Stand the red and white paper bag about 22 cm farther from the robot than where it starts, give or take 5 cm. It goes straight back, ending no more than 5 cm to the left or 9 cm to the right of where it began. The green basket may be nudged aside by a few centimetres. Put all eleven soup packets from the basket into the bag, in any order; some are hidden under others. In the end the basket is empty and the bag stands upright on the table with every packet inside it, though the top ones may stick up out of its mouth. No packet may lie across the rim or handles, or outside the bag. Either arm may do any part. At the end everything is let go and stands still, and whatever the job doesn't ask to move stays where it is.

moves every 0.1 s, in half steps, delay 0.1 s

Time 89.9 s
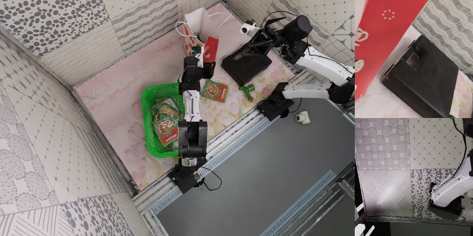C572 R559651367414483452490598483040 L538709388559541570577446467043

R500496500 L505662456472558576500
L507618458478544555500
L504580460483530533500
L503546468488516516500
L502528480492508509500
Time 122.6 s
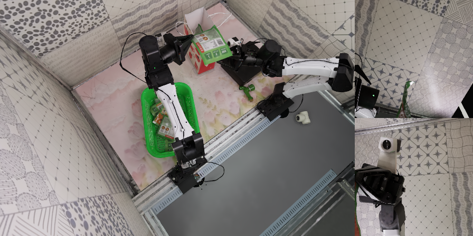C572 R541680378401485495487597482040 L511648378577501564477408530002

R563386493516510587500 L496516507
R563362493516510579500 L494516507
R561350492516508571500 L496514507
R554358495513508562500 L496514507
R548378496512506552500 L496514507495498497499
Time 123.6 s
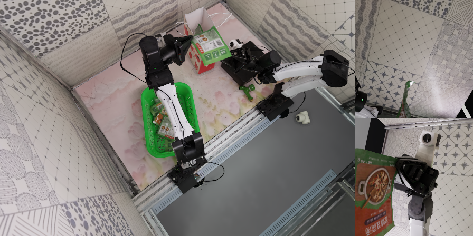C572 R545674378410458497458590486040 L511650379576502565478407529002

R518456494506500520500
R509480496504500509500
R502494498
hold
hold
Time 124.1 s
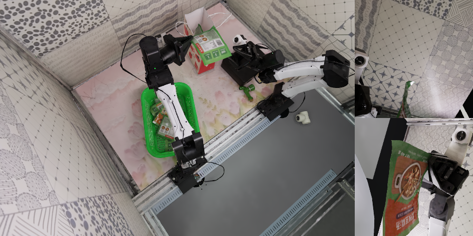C572 R548666378415448496449585490040 L511650379576502565477407530002

R498504500
R498504500
R498504500
R498504500
R498504500
R498504500
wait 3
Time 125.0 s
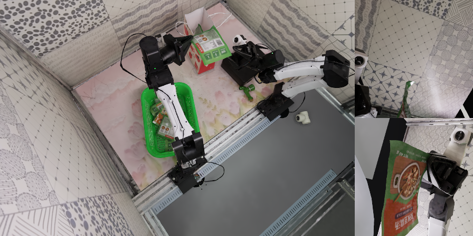C572 R548667378414448496449585489040 L511650379576502565477407530002

hold
hold
R476468509513498488500 L489494504509498506499
R451434520527496477500 L478490508520496512499
R434420521532496472500 L469484510529494518499
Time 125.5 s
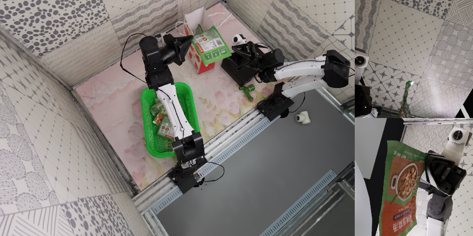C572 R546664378414450495451587491040 L511650379576502565478407529002

R427444515529496467500 L463478511534492524499
R422496504518494465500 L472478506527494518499
R415526505507496465500 L485478501521496515499
R422536504502498472500 L495476497516500510499
R435524497500498480500 L497478495513500507499
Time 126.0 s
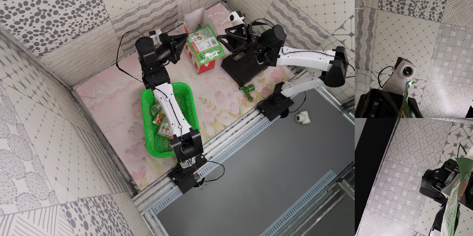C572 R536647381410459487458591506040 L506651381574501568484403518002

R453526498499498485500 L499478496509500506499
R467534501499498485500 L503480497507502504499
R474540505497500487500 L505480495507502504499
R474540505497500487500 L505484495
R474542505495500487500 L503486495
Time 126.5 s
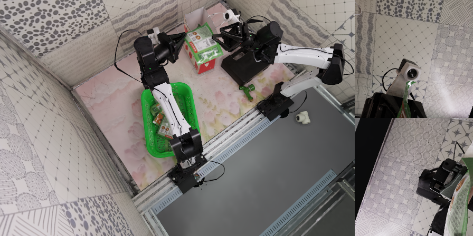C572 R532645380409461485459591507040 L505650381573500568487402514002

R474542505495500487500 L503488495
R476542505495500487500 L505490495
R479540504495500485500 L505490495
R481536504497500487500 L507490495
R485534503497500487500 L509490496
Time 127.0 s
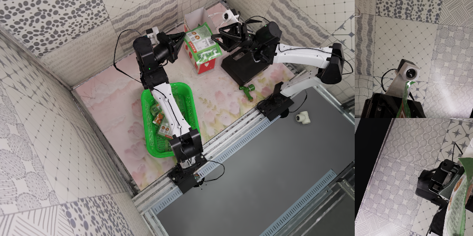C572 R531646380409461485459591507040 L504649381572500569487402513002

R485534503497498487500 L509492496
R487530501496498489500 L509492496
R487530501496498489500 L509492496
R489526502496500489500 L509492496
R491526502496500491500 L509492496
R491524502496500491500 L507492495
R491526502496498491500 L507494495
R491524502496498491500 L507494495
R491526502496498491500 L507494495
R491526502496500491500 L507496495
R491524502496500491500 L507496495
R491526502496500489500 L507496495
R491526502496498489500 L507496495
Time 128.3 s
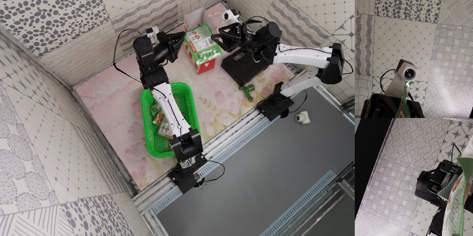C572 R531646380409460485459591508040 L504649381573499569487402512002

R489528504496498489500 L505498497
R489528504496498489500 L505498497
R489528504496498489500 L505498497
R489528504496498489500 L503498497
R489528504496498489500 L505498497
R489528504496498489500 L503498497
R489528504496498489500 L503500497
R489528504496498489500 L503500497
R489528504496498489500 L505500497
R489528504496498489500 L503500497
R489528504496498489500 L503500497
R489528504496498489460 L503500497
R487528503496498489460 L503500497
R493518503497500493483 L497502497
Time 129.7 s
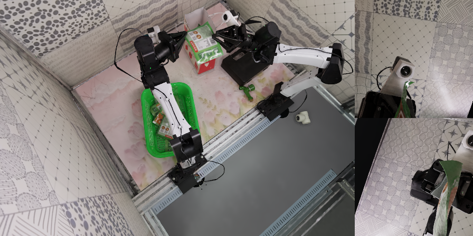C572 R530648380408463485462592507009 L506648381574499568487402513002

R498510502 L492506498
R498508502 L492506498
R498510502 L492506498
R498510502 L492504498
R498508502 L492506500
R499508504 L492504500
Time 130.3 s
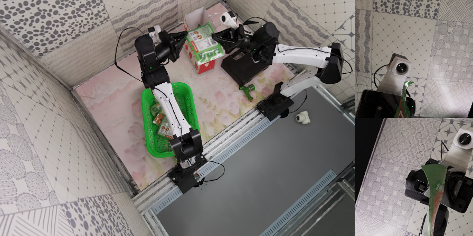C572 R529649380408465485463593506000 L506648381574499567487402512002

R499508504 L494504501
R499506504 L494504501
R499506504 L494504501
R502504502 L494502501
L496500501
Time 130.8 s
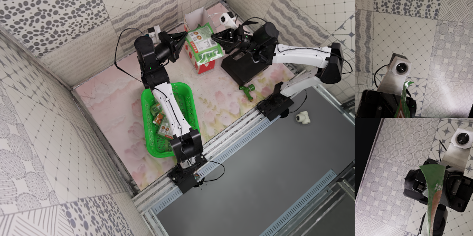C572 R529650380407466485464593505000 L506648381574499567488402513002

hold
hold
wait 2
R516490501500500502540
R528482502500500502540
R546492504500500498526
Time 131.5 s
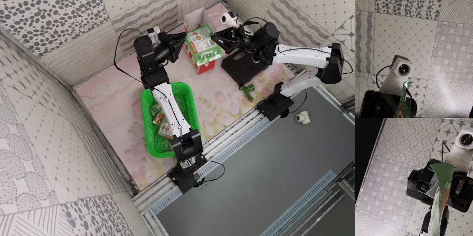C572 R530648380408464486462592506026 L505649381574500568487402513002

R552512507497498493500 L502496500
R558520506 L501498504
R557524502498494498500 L501500504
R551482490505494515500 L491512512
R551432480511494533500 L483528523496494501499
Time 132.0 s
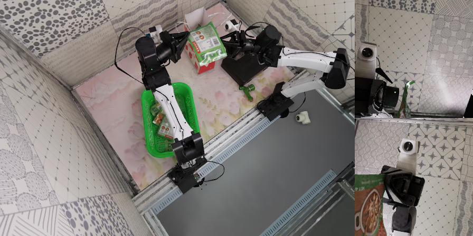C572 R536666385402481490481598500039 L508644378575498566487402511002

R544398475516494542500 L482534525494494501499
R542386476517496545500 L482534525494494501499
R542376476519496547500 L483530521494494499499
R541376478519498545500 L489520514494496499499
R541378478519498545500 L495510505
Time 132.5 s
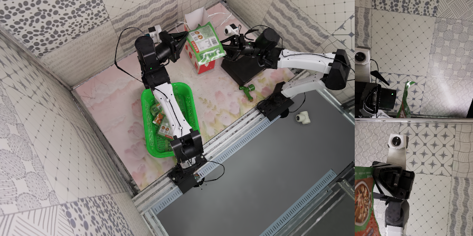C572 R537671385402484488484599498039 L507647380575499567487402512002

R539380478519498545500 L498506502
R537386479518498543500 L498504502
R532400484517498536500
R523420488514500530500
R516446491512500523500
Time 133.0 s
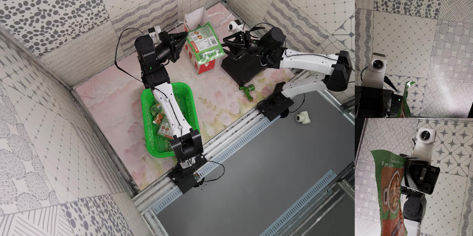C572 R540661383405473487473596501039 L506648380574499567487402513002

R511468496507500516500
R506484499504500509500
R502492500
hold
R497504503
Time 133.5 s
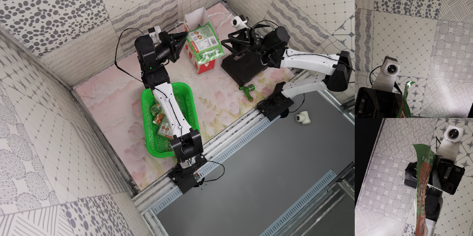C572 R542655382407465485464593505039 L506648381574499567487402513002

R497506503
R497506503
R496506501
R496506501
R496506501
R498506502
R498504500
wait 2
R482496498
R466490497
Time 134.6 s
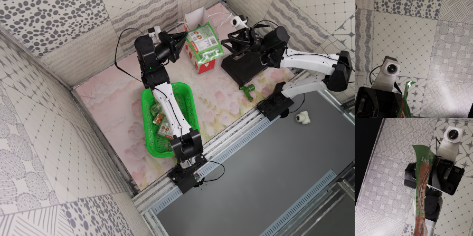C572 R541655382407466485465593505039 L506648381574499567487402513002

R452484494
R447482491
R448480495
R449478497502506500500
R465486501502508500500
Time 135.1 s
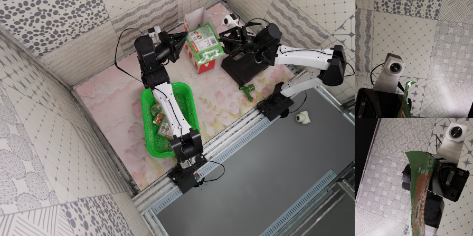C572 R532652380407467482465594503039 L506648381574499567487402514002

R481492502502506500500
R495500505502506500500
R497498503
R497498503
R497498503
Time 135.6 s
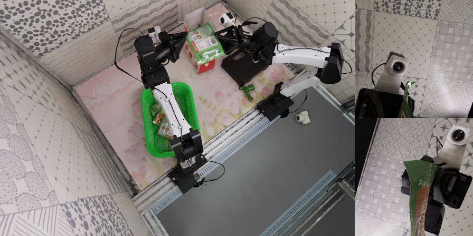C572 R529651380407467483466594504039 L506648381574499567487402514002

hold
hold
hold
R498498498500500500461
R498500498500500500461
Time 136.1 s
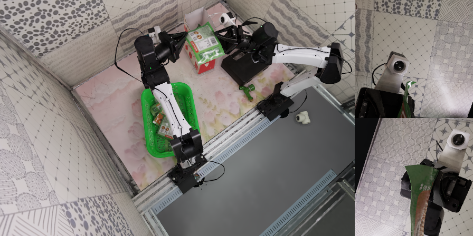C572 R529651381407467485465594506029 L506648381574499567487402514002

R500500498500500500483
R502496498
R502496498
R502496498
hold
hold
R502496498
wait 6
L469504473498498500540
L438510446496498499540
R503504533510510482498 L437554468477484495540
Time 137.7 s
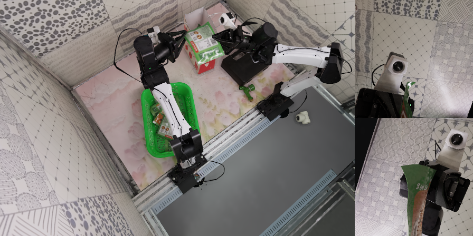C572 R528651380407467485466594505003 L503648380573499568487402513028

R504514566520520463498 L462598498457474491520
R507520591528528445498 L499642522440470493512
R512532599530530435498 L510674531429466497500
R509552594530528427498 L512692513423468508500
R507574593527526420498 L511704496417470515500
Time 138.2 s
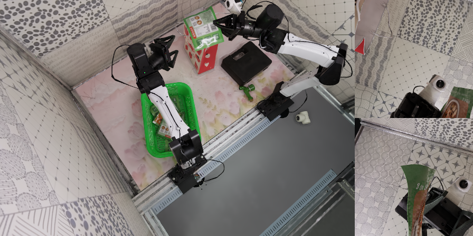C572 R530647395401485498485596524003 L497664381560516578478409536059

R503592601525528413498 L513706470413476523500
R504604605523530411498 L515712450410482528500
R512604607521534410498 L517704422409490534500
R520598607523536413498 L517692401409498536500
R528590608524538415498 L516674379410506538500
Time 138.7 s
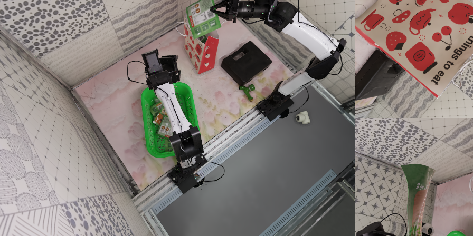C572 R529651415405523518529586541003 L501694378545559567481433572059

R534586611526538416498 L515658364410514540500
R539582615526540416498 L510638347410520540500
R543580615526540416498 L508620336410526540500
R542572581514530433498 L502598325410532540500
R542566544504520452498 L499580320408536540500
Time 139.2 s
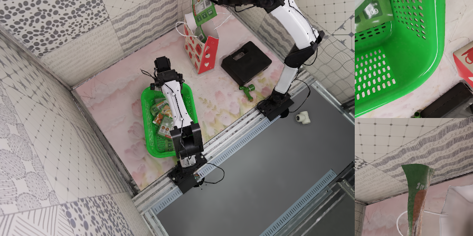C572 R530657436427550546568557546003 L504715361529591529498470595059

R539558517496510469498 L494558317408542538500
R531538509496506481498 L488540314408544538500
R523528507495504487498 L489524350429534526500
R522518505496504491498 L493512390448524515500
R518512504495504493498 L495504425464516507500
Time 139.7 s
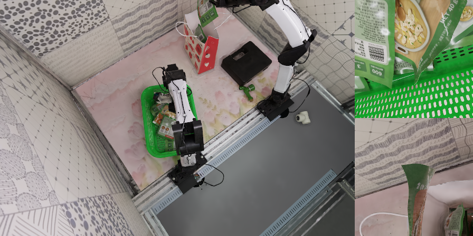C572 R534664439438560551578545543003 L504724340510599488519510598059

R510506502 L500504443473512502500
R504502499 L503504447475510501500
L504504452476508499500
R498496502 L505504456478506499500
R498496502 L505502468484504499500
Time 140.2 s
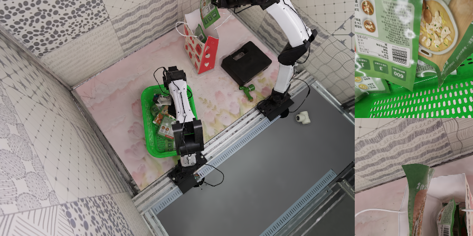C572 R536665439441563550580543541003 L503724336506598479522519596059

R498498502 L505500478490502498500
R495504503 L502498488
R495506503
R496506501
R496506501
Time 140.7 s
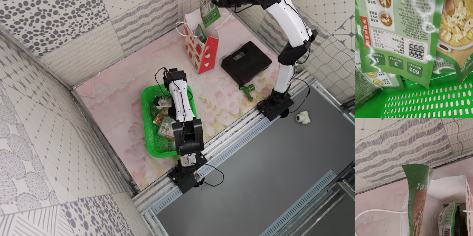C572 R536664439440562551580544541003 L503724332507596473524525594059

R495506503
R507516506506504493498 L501532496501502496514
R517526508509506486498 L502566490499506494514
R513552507499506484498 L502590488500508492508
R508552502492502488498 L502596500506510491500
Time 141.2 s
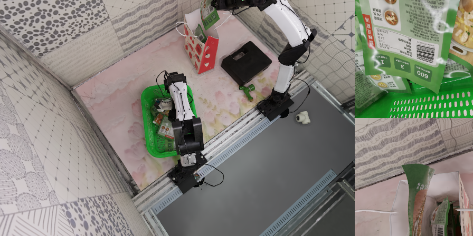C572 R537671441445567551584539539003 L504730328508594468527529592073

R498552500487500493498 L498582510512506492500
R486562497481498494498 L497570514513504495500
R476574499475498495498 L497550516515500497500
R465592501469498491498 L497542516515500497500
R464598498467498491498 L498538512513498499500
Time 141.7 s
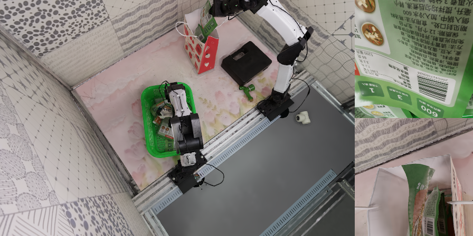C572 R536683442451575545587536535003 L505744324509594466532529590073

R469588493469498491498 L498536510511498498500
R478566489473498494498 L497524514511498498500
R482548490476498497498 L496514518511496498500
R488526489484498499498 L496508520509496498500
R497516487488498499498 L496506518508496500500
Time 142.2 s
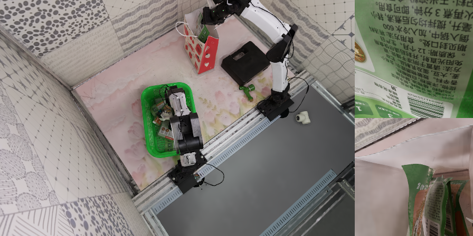C572 R530699443456583533589536529003 L505748323510594467533528590073

R501506486492498498498 L496506518508496500500
R503500486494500499498 L496506518508496500500
R502500488494500499498 L496506518508496500500
R502502488494498499498 L497506516508498500500
R502502490 L497506514506500501500
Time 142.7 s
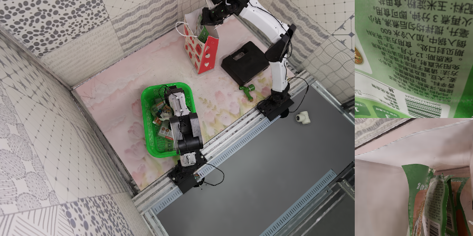C572 R530700442456584531589536528003 L505748324511594469532526591073

R500506492 L498504512
R499504496 L498504510
L498504510
L498502508
L499502506
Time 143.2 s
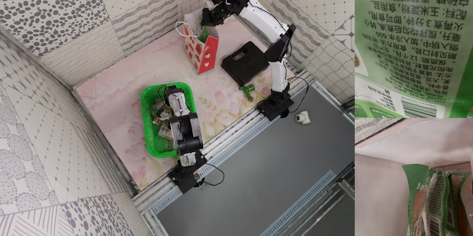C572 R530701441457585529589536528003 L505748324511595470532525591073

L499502504
L499502504
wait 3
R500500500500500500528 L500502508500500500460
R500500500500500500528 L501504513500500500460
R513464486502498500519 L506500511498500500460
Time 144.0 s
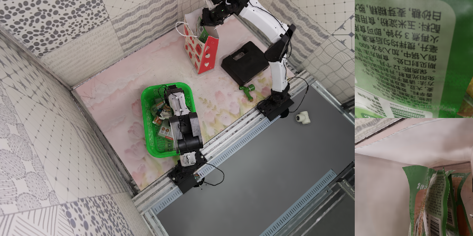C572 R530700441456585529589536528020 L504750327511596473532523592044

R526430473504496499500 L511490504494500499466
R523424439516474491500 L513482505483498505472
R518440408526454481500 L513480505472498508479
R513470382533436470500 L512470501461496512482
R512460376541428470500 L511458496456494515485
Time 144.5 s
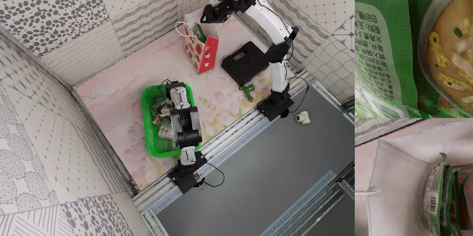C572 R530690434454583530585533541029 L505748329506592462530534589014

R514442384548428475500 L508444490461492520488
R516434395552428476500 L507430475466490524490
R519454430539450482500 L509400469490490520492
R521474468526470485500 L510376471513492515494
R523484497516488491500 L510356480534494511495
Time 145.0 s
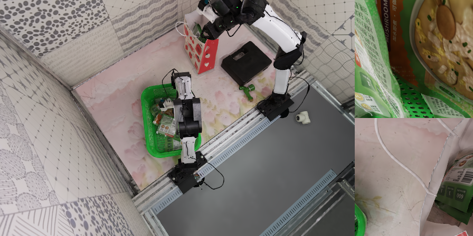C572 R529683412451583527562510578029 L506742333496588453522547586005

R523484505511496494500 L512340484545496510500
R520484504509498498500 L512346484547496508500
R518484502506500499500 L511356478543496509500
R516484501 L507402467521496507500
R514486501 L504440460503498505499
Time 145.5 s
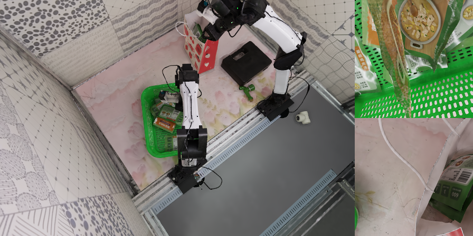C572 R530682413453583529559505581029 L508717338491599492519510598002

R510492500 L499474455489498502499
R504500501 L501484455485498501499
R498510500 L501484455485498501499
R496512501 L501484455485498501499
R496510501 L500484459487500501499
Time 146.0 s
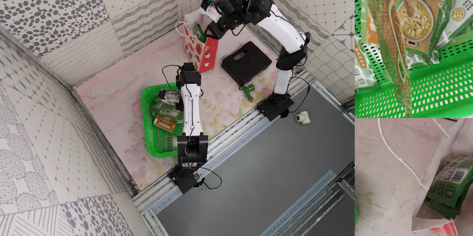C572 R532680413452582531559504581029 L508713337490599495518507598001

R496506501 L501486467492500500499
R496506501 L501486476
R496506501 L499490484
R496506501 L500496490
R496506501
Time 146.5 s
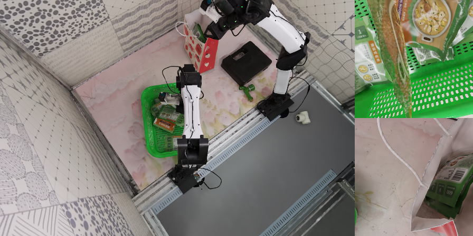C572 R532680413452582531559504581029 L508711333490599491517511598001

R496506501
R496506501
R496504499
R496504499
hold
hold
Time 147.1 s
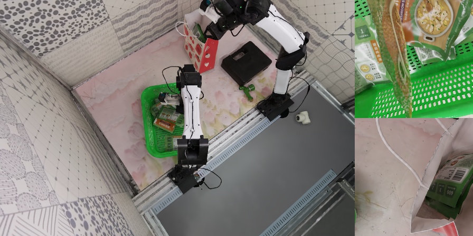C572 R532681413453583531559504581029 L508711333490599490517511598001

hold
hold
R486488497483508521511 L514470509523504488499
R475480495467514540511 L529436518546506477499
R467466493453520558506 L542410525567508465499
R466438487446522572500 L549400531576510459499
